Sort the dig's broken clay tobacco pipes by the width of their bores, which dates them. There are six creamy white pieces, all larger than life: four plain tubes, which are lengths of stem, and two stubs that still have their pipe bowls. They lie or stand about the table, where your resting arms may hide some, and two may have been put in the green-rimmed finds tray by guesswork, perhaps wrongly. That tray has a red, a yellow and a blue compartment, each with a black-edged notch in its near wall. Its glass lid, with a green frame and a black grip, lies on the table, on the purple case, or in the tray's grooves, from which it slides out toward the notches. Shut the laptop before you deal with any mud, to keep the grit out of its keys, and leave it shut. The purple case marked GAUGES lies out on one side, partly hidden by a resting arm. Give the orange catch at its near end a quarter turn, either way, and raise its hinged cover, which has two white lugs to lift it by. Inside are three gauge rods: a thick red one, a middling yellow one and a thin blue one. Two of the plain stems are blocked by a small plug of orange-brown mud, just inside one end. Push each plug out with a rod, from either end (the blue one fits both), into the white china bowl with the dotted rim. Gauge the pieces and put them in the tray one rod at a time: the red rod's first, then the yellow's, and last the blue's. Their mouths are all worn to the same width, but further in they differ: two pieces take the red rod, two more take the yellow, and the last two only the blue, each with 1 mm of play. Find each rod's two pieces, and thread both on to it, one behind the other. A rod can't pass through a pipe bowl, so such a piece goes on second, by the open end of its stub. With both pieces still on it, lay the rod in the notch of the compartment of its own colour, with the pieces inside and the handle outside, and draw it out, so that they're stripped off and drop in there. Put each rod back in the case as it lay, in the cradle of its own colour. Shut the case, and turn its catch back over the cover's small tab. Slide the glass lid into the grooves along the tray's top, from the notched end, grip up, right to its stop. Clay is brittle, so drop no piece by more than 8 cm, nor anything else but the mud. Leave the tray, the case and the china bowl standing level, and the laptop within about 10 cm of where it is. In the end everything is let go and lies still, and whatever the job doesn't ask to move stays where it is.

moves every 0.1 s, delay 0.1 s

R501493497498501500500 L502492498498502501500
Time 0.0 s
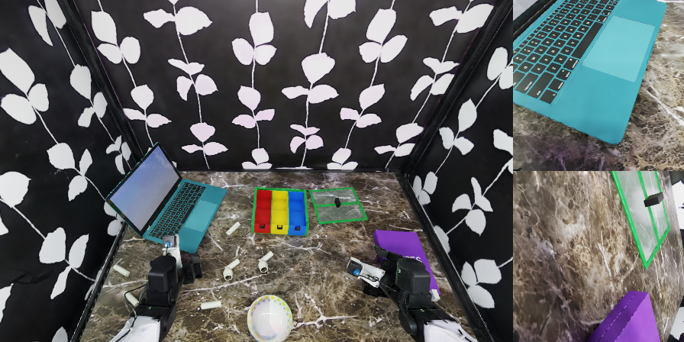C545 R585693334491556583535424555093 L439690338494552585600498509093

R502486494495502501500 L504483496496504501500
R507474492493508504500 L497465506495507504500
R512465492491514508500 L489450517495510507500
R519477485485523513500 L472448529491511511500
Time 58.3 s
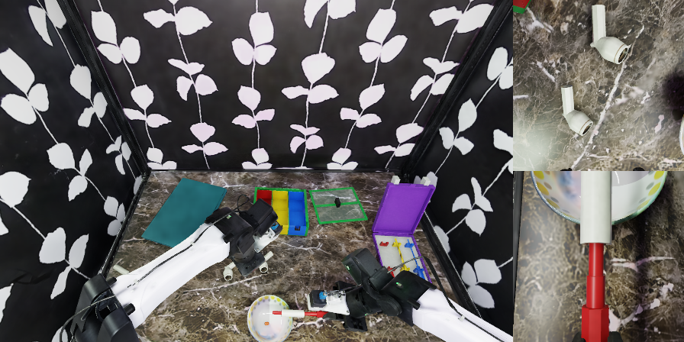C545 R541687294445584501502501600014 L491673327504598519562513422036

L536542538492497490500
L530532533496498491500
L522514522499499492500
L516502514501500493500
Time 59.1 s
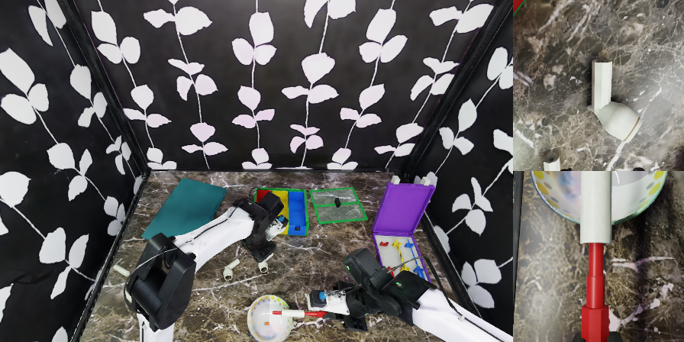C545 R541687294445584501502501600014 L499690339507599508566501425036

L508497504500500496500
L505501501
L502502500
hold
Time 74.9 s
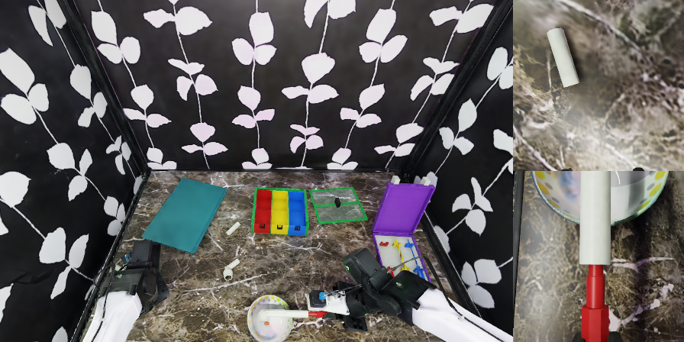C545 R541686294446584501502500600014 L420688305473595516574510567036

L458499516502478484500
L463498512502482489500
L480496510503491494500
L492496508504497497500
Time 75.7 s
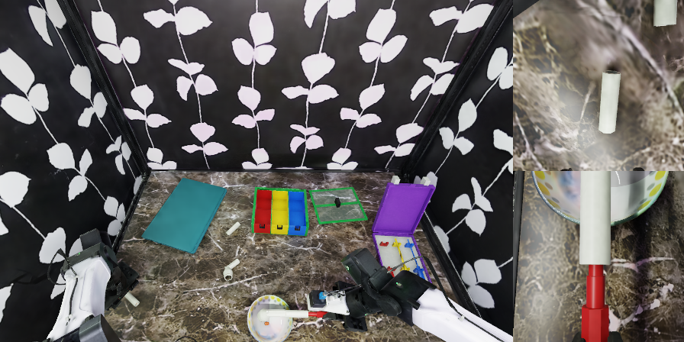C545 R541686294446584501502500600014 L405689308487599506551502586036

L499497504
L499498503
L499498502
L499498501
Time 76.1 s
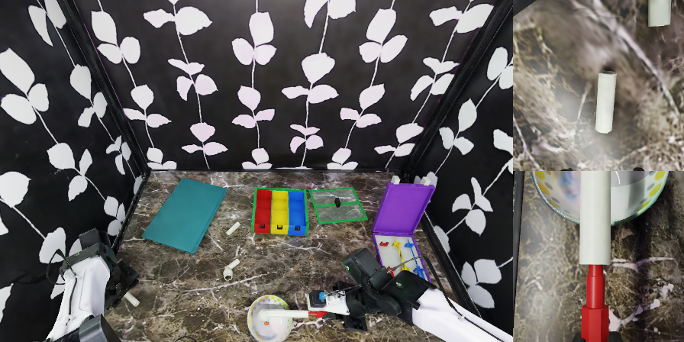C545 R541686294446584501502500600014 L405689309488599507551501586036

L499498501
hold
hold
R496499512499511500490
R491499525498522499490
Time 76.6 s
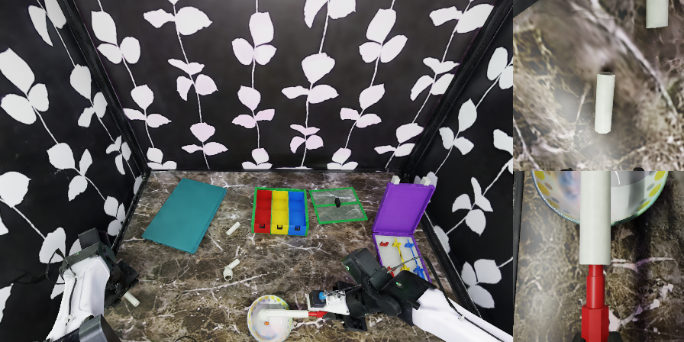C545 R541686294446584501502500600014 L405688309488599507551500586036

R483497539498532500490
R477495549500538501490
R475493553501541502490
R474492556502542502490
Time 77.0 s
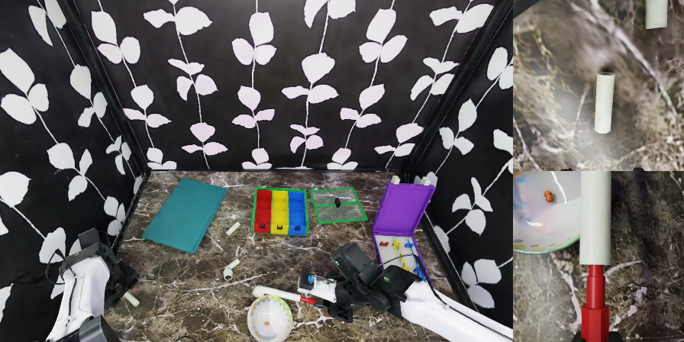C545 R536687303450585512527502596014 L405688309487599507551500586036

R474491557502543502490
R475491557503543503490
R476491556503542503490
R478491554503542503490
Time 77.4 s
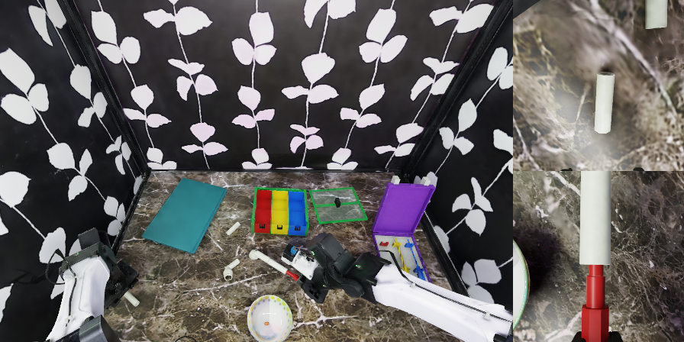C545 R527686318458586529559502581014 L405688309487599507551500586036

R478491554503542502490
R479491553503542502490
R481492551503542501490
R485495548502542500490
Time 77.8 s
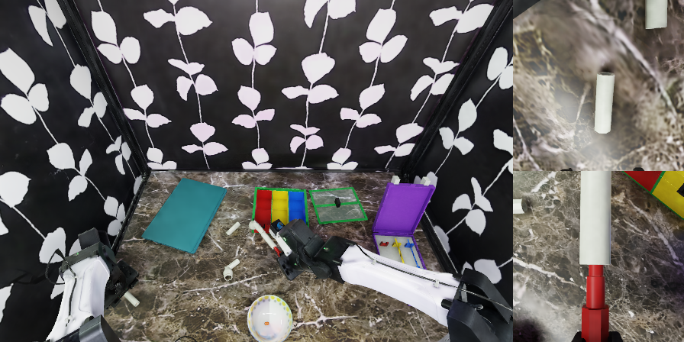C545 R516684334469585542584503555014 L405688309487599507551500586036

R488498545501542498490
R490499544500542497490
R490499543500540496490
R491499541500538496490
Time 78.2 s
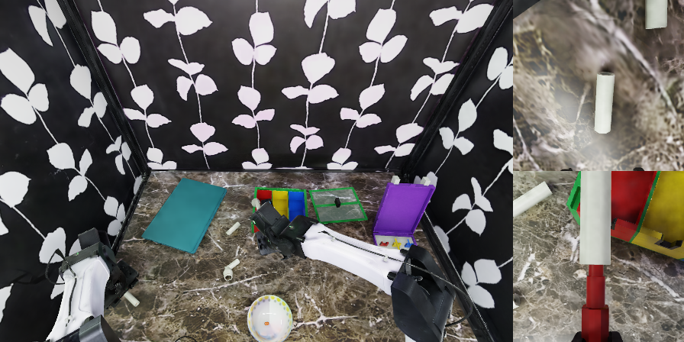C545 R505682349485585550597505522014 L405688309487599507551500586036

R496508530500529495490
R502517520499520494490
R511527508499512493490
R512529504499507493490
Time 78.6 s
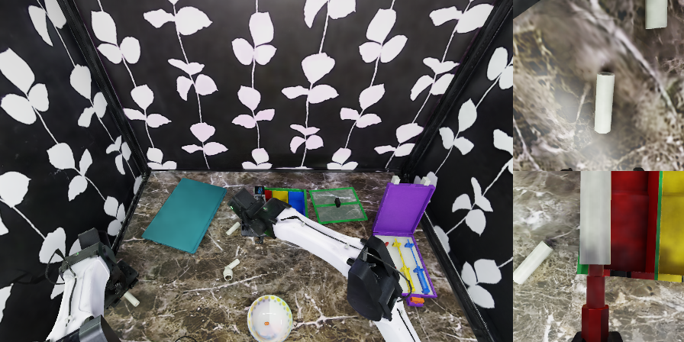C545 R498683360495585552600507498014 L405688309487599507551500586036

R513529503500505493490
R513532504501504493490
R513528504501504494490
R513522504501504494490
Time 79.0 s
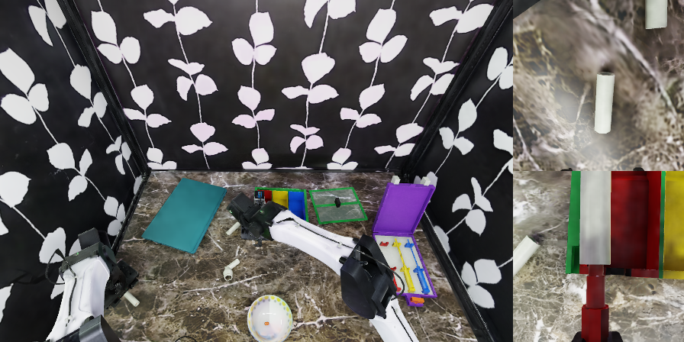C545 R499690359498587550600505496014 L405688309487599507551500586036

R512513505502504495490
R511508506503504496490
R511508506503504496490
R512508505502504495490
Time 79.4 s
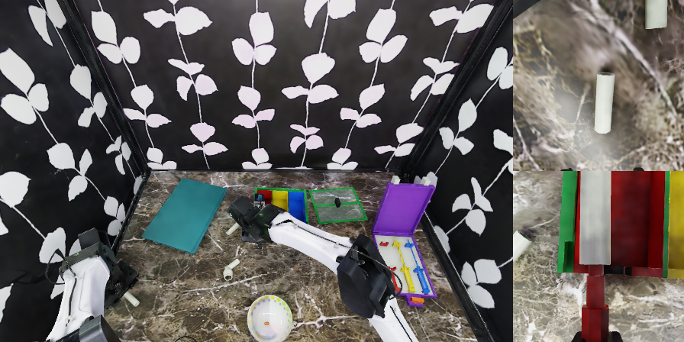C545 R499692359498587550600504496014 L405688309487599507551500586036

R511507504502503495490
R508505503502502496490
R506504501501501497490
R503503501
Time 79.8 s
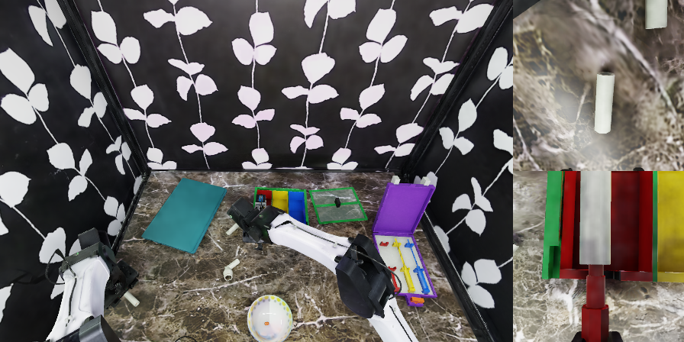C545 R501693360502586551600501494014 L405688309487599507551500586036

hold
hold
hold
hold
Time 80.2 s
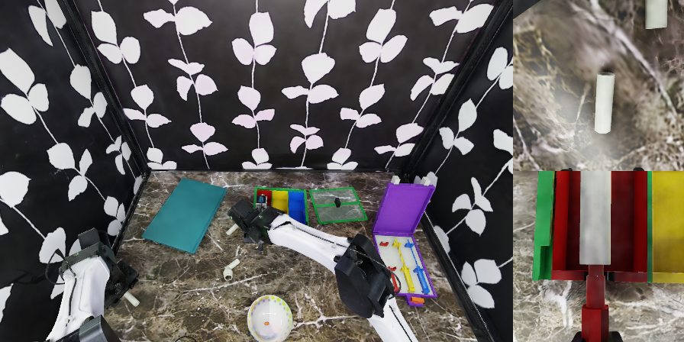C545 R501694360504586551600500494014 L405688309487599507551500586036

hold
R500499501
R500499502499500501490
R501500504
R501500505
R500499504
R498498502
R496498501500500502490
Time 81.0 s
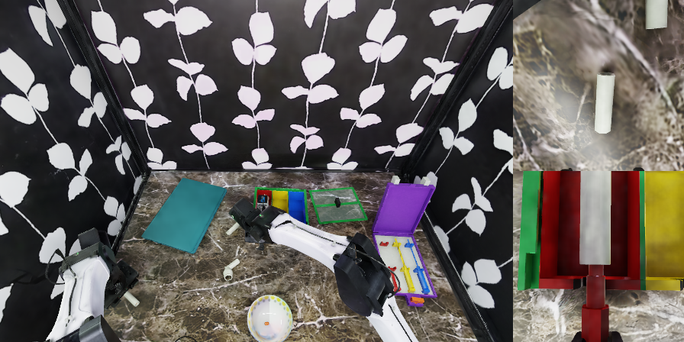C545 R503695361505586551600499492014 L405688309487599507551500586036

R495501502
R495503502
R495506501
R496506501
R496507500
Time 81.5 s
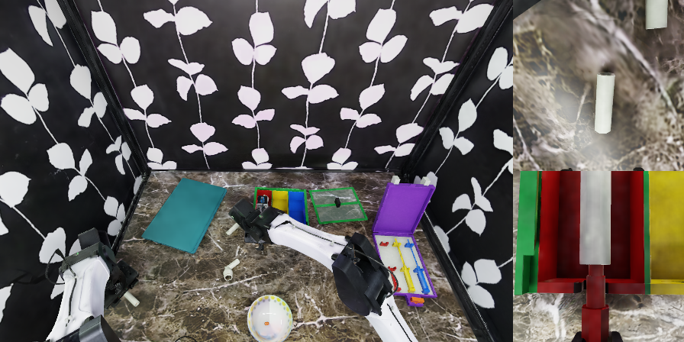C545 R502697362505586551600499492014 L405688309487599507551500586036

R498510499
R500514497
R501513496
R500510497
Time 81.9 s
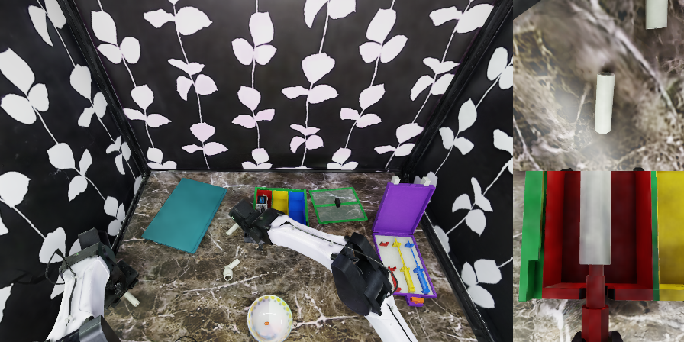C545 R502698362504585552600500492014 L405688309487599507551500586036

R499506498
R499504498
R500504497
R500504497
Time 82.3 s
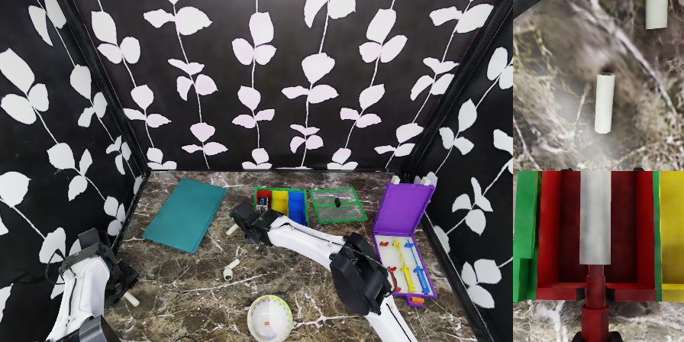C545 R502699362504585552600500492014 L405688309487599507551500586036

R500504497
R500503497
R499502498
hold
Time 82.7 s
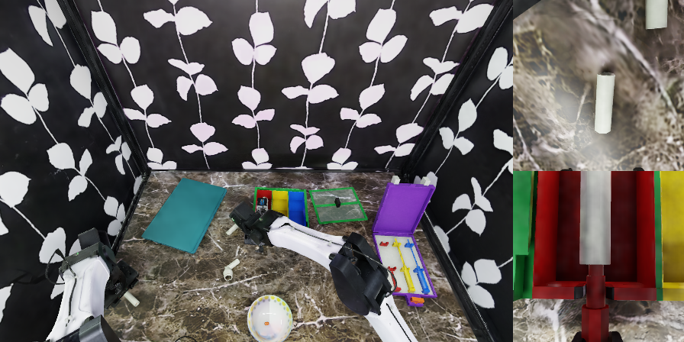C545 R502700362504586551600500492014 L405688309487599507551500586036

hold
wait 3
R500498496
R500497493
R500496488
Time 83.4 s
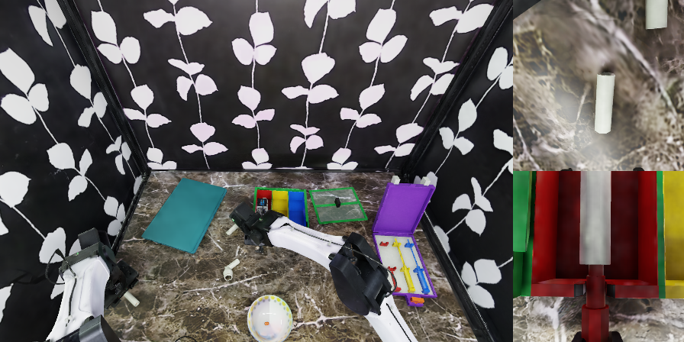C545 R502700361504586551600500492014 L405688309487599507551500586036

R501495483500501501490
R501495476
R500495470
R501495468
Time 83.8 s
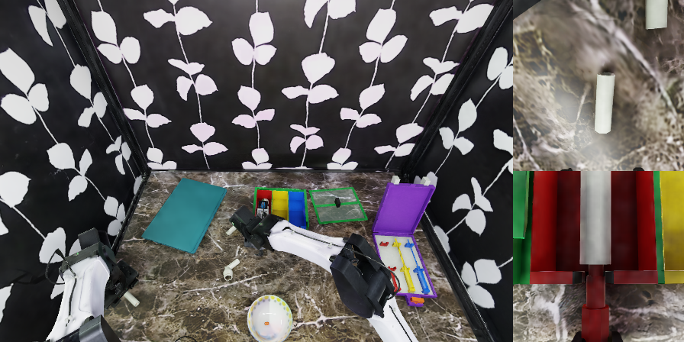C545 R502701359503585553600502491014 L405688309487599507551500586036

R501494468
R501493466
R500493465
R500493463
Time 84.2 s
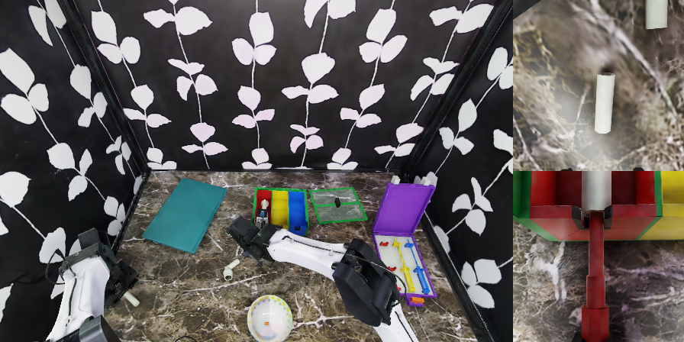C545 R501701351504585553600502491014 L405688309487599507551500586036

R501493462
R501493462
R502492463
R501490463
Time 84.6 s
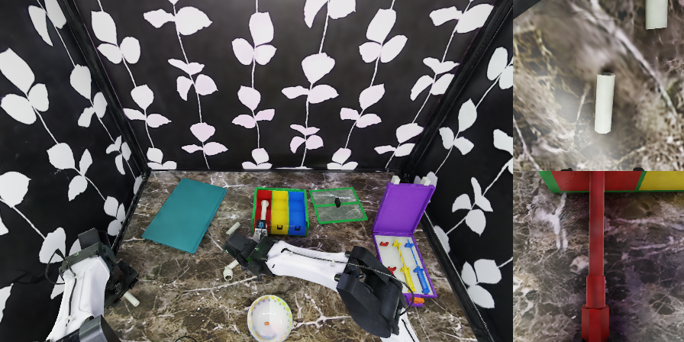C545 R500702341504585552600501491014 L405688309487599507551500586036

R502488463498500499490
R513479470499499499490
R526470477500497499490
R552469489502497500490
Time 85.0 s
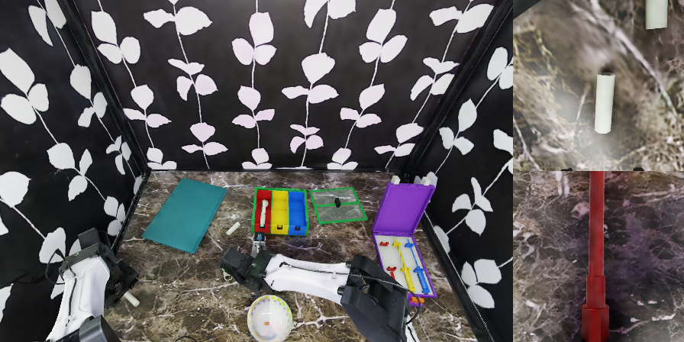C545 R501702331504586551600499493014 L405688309487599507551500586036

R567471498504496501490
R579480504505496501490
R579486507505495500490
R574488506505494501490
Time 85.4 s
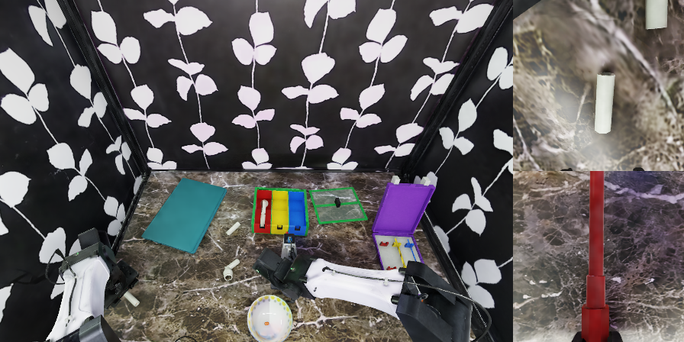C545 R525697327506586551600497493014 L405688309487599507551500586036

R570489505506492501490
R568488505506490502490
R568490505506489502490
R566490506506488502490
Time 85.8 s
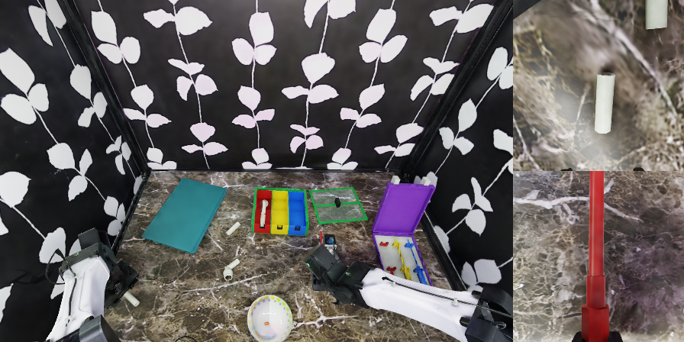C545 R553697327506585553600497493014 L405688309487599507551500586036

R564491507507486501490
R563491508508485501490
R563491509509484501490
R565490510510487500490
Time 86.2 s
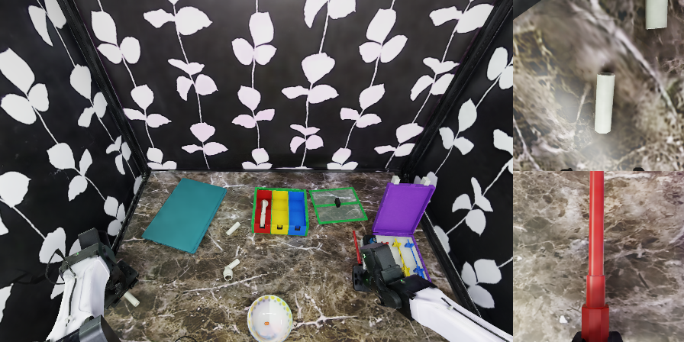C545 R581697327505583556600499492014 L405688309487599507551500586036

R566489512511489499490
R547500510509493499490
R530511508506495500490
R506511507505493500490
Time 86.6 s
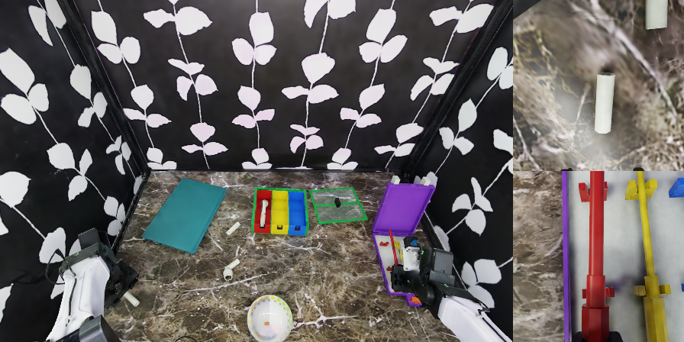C545 R606698327508581558599500486014 L405688309487599507551500586036

R499502508505494501490
R497490511508494500490
R497487512508495500490
R497489510506496500490
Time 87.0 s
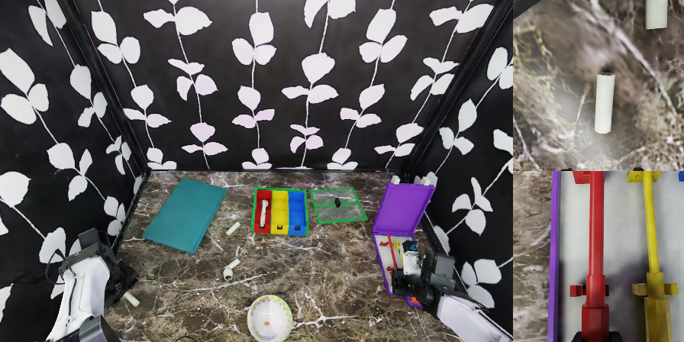C545 R607703327506581558599500489014 L405688309487599507551500586036

R497490508505496500490
R498492507504497500490
R499492506504498500490
R500493505503499499490
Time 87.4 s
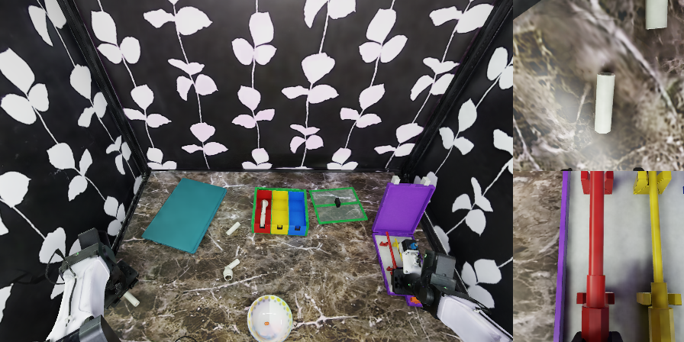C545 R606702328504580560600501492014 L405688309487599507551500586036

R501495503
R501497502
hold
hold
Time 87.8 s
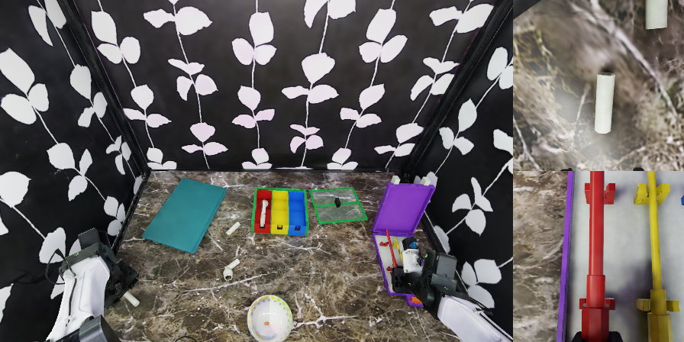C545 R606700329504578562600501493014 L405688309487599507551500586036

hold
R501503501
R502506502501501500490
R501511501
R500517497
R499518494
R498515493497500501490
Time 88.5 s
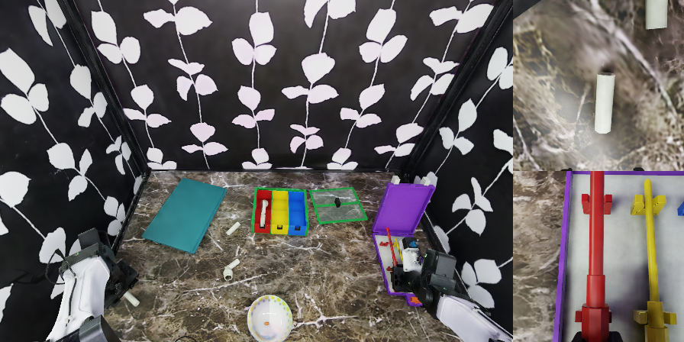C545 R607701330505576564600500493014 L405688309487599507551500586036

R498511491
R498509489
R498510486497500501490
R498509484
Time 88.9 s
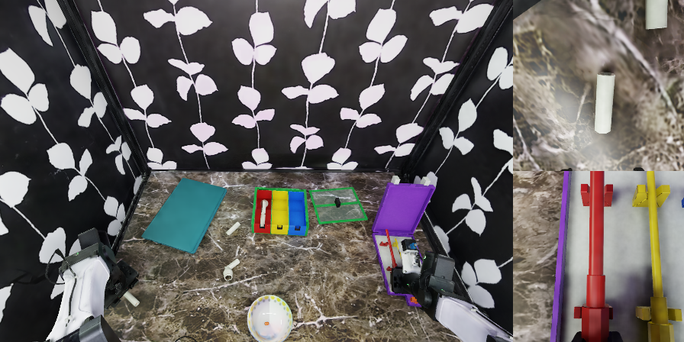C545 R607702330505577564600500493014 L405688309487599507551500586036

R497509486497500501490
R496510487496500502490
R496514487492500502490
R496516486488500502490
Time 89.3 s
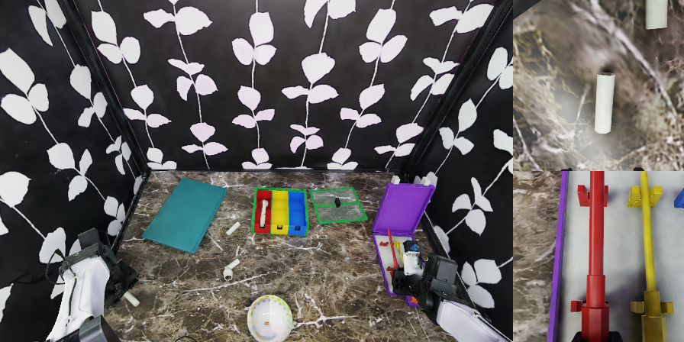C545 R607702329506576565600499492014 L405688309487599507551500586036

R496516487486500502490
R498513491485501502490
R499510494487501501490
R499510495487500501490
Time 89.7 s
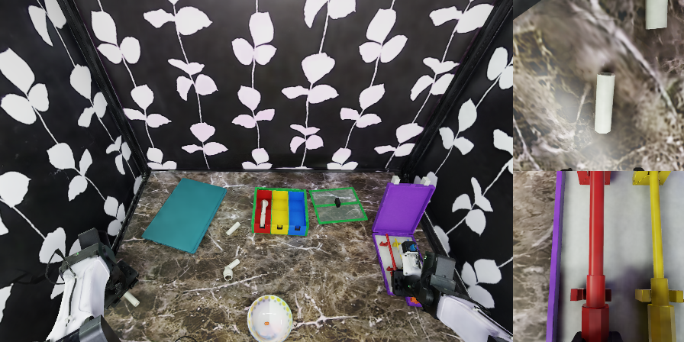C545 R607704327504581558600500492014 L405688309487599507551500586036

R498513492490500501490
R498515491492500501490
R497513490494500500490
R498512491494501500490
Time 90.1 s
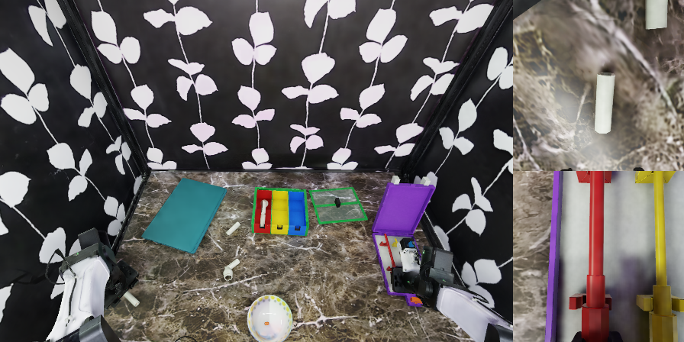C545 R607704328503584555600501493014 L405688309487599507551500586036

R498511491494501500490
R498511491494501500490
R499511491494501500490
R499510491495501500490
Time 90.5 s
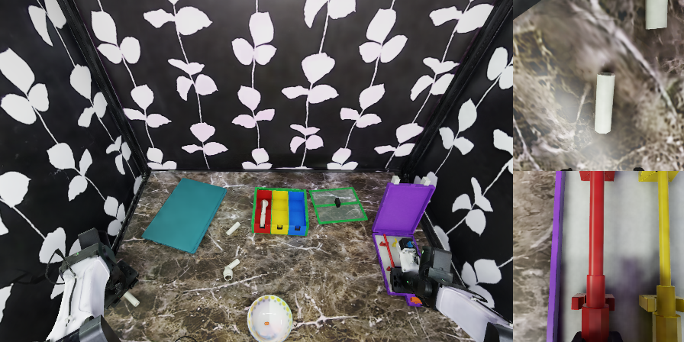C545 R606705328503584554600501493014 L405688309487599507551500586036

R499509491495501500490
R500508492496501500490
R500507492496501500490
R500507492496501501490
R500507492496501501490
R499507492496501500490
R499507492496501500490
R499507492496501501490
R500507493496501501490
R499507493496501501490
R499507493496501501490
R500507493496501501490
R500506493496501500490
R499503495500501500490
R499500497503501501490
R499497498505501500490
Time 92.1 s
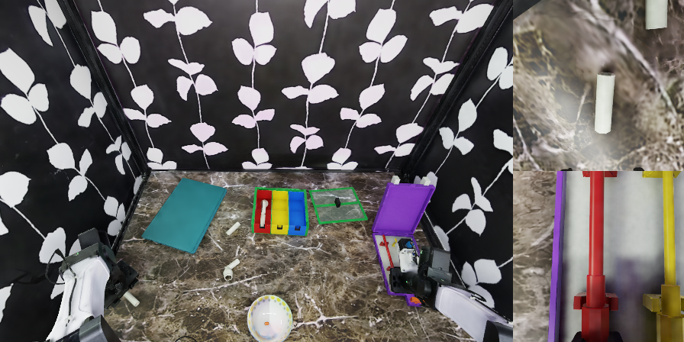C545 R606705328503584554600501493014 L405688309487599507551500586036

R500494499507500500490
R499491501509500500490
R500488504511500500490
R500491508510500500490
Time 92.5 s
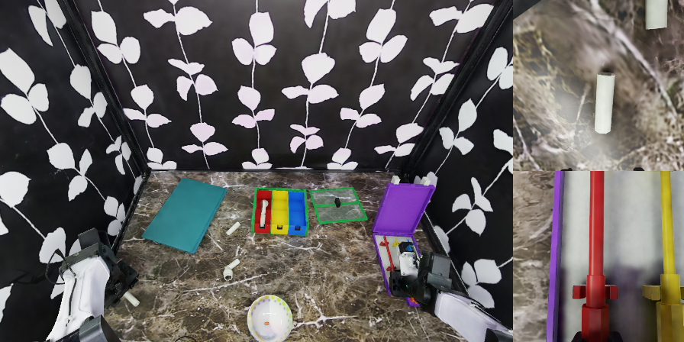C545 R606706326505582556600500492014 L405688309487599507551500586036

R500496508507499501490
R500497508506499501490
R500496507505499501490
R498497502504499501490
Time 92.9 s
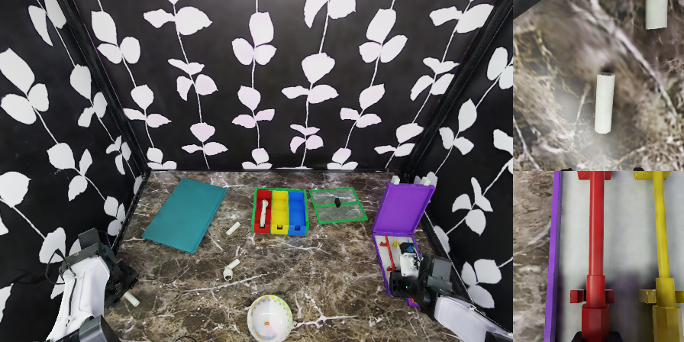C545 R606706327506580559600499492014 L405688309487599507551500586036

R498497499504498501490
R498497496504499501490
R498497494503499501490
R497498495503499502490
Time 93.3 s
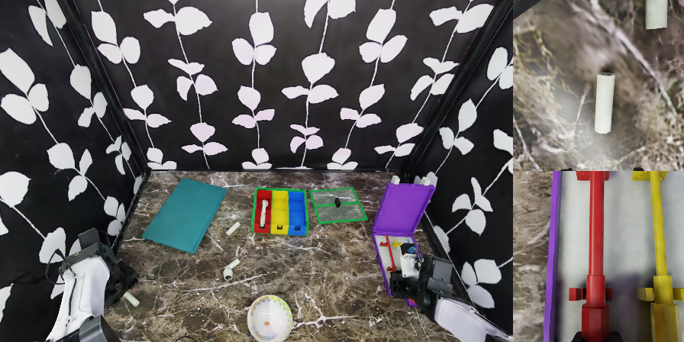C545 R607705326506579560600499491014 L405688309487599507551500586036

R497498497502498502490
R497500497498498502490
R497502496494499502490
R497502497492499502490
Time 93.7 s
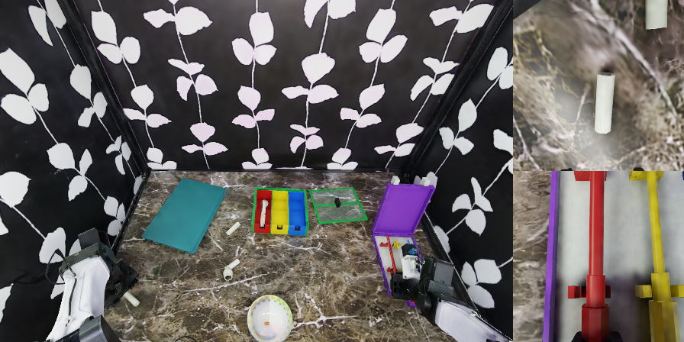C545 R607705326506579561600499491014 L405688309487599507551500586036

R497502498490499502490
R498502499490499502490
R499502500491499501490
R499503499494499501490
